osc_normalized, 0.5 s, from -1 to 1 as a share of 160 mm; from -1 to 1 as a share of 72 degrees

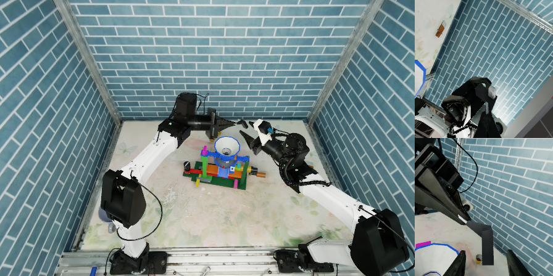R 381 -93 342, 74 67 5, 63 -72 30, 46. L 387 -36 363, 15 -97 -19, 52 -9 85, 2. Camera -126 62 903, 64 -1 -77, -1 -100 1

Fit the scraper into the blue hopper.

[0.002, -0.002, -0.001, 0.000, 0.000, 0.000, 0.02, 0.000, 0.000, 0.000, 0.000, 0.000, 0.000, 1.00]
